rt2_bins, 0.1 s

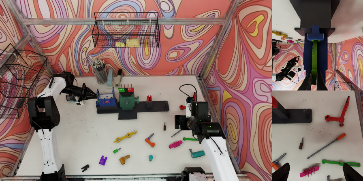R 255 -308 183, 61 -1 -79, -1 -100 1, 92. L 449 189 136, 3 -87 -49, 100 3 1, 8. Camera -129 -56 880, 64 0 -77, -1 -100 0

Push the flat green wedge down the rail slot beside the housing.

0 128 128 128 128 128 128 0 128 128 127 128 128 128 255
